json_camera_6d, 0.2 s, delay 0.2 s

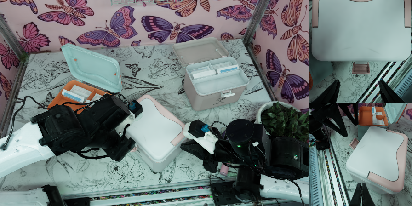R 87 124 609, -81 4 59, 35 -78 52, 0. L -90 107 636, 32 23 92, 70 60 -39, 62. Camera 782, 0 -56 -83
{"right": {"position": [0.087, 0.124, 0.609], "rotation": [-0.479, -0.626, -0.616, 0.346, -0.779, 0.522], "gripper": 0.000}, "left": {"position": [-0.090, 0.107, 0.636], "rotation": [0.638, -0.769, -0.033, 0.699, 0.597, -0.393], "gripper": 0.062}}

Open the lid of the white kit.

{"right": {"position": [0.088, 0.124, 0.609], "rotation": [-0.480, -0.628, -0.613, 0.343, -0.777, 0.528], "gripper": 0.000}, "left": {"position": [-0.095, 0.112, 0.631], "rotation": [0.630, -0.776, -0.031, 0.706, 0.589, -0.392], "gripper": 0.062}}
